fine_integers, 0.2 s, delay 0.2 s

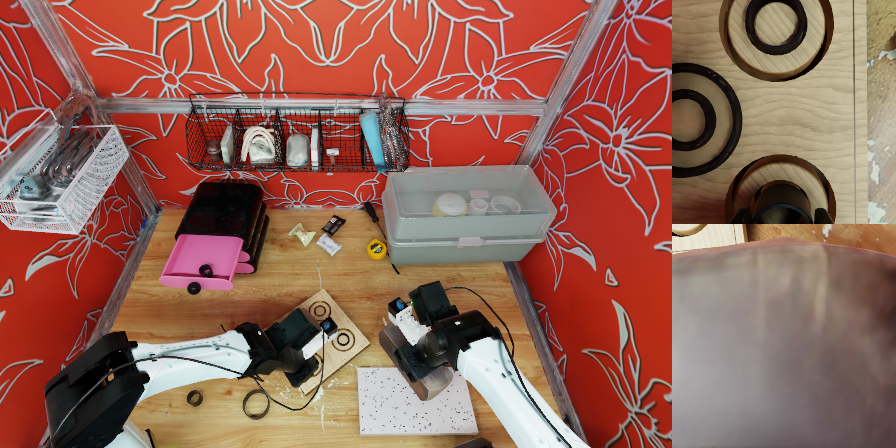R 207 -225 123, 20 13 -97, 54 -84 0, 65. L 222 8 43, 24 -32 -92, -79 -61 0, 30. Camera -74 -65 877, 66 2 -75, 2 -100 -1
20651,-22521,12258,-29317,-8636,-3491,6491,22213,819,4291,26061,-12880,5424,2955

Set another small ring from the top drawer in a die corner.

20679,-22521,12262,-29316,-8635,-3508,2422,22240,905,3892,26166,-12916,5343,2374
